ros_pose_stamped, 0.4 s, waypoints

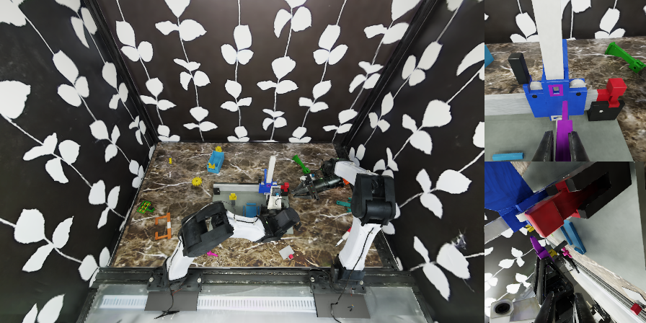R 318 -177 123, -11 88 -46, -46 -46 -76, 15. L 301 -74 112, 94 -5 -33, -6 -100 0, 13. Camera -124 59 883, 63 0 -77, 1 -100 1
right_pose: {position: {x: 0.3178, y: -0.1770, z: 0.1229}, orientation: {x: -0.836, y: 0.176, z: 0.172, w: 0.490}}
right_gripper: {position: 0.0147}
left_pose: {position: {x: 0.3010, y: -0.0736, z: 0.1117}, orientation: {x: 0.816, y: -0.024, z: 0.577, w: 0.016}}
left_gripper: {position: 0.0132}

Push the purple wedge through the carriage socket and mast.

right_pose: {position: {x: 0.3178, y: -0.1770, z: 0.1242}, orientation: {x: -0.837, y: 0.175, z: 0.171, w: 0.490}}
right_gripper: {position: 0.0140}
left_pose: {position: {x: 0.3121, y: -0.0669, z: 0.1079}, orientation: {x: 0.814, y: -0.003, z: 0.581, w: 0.001}}
left_gripper: {position: 0.0000}
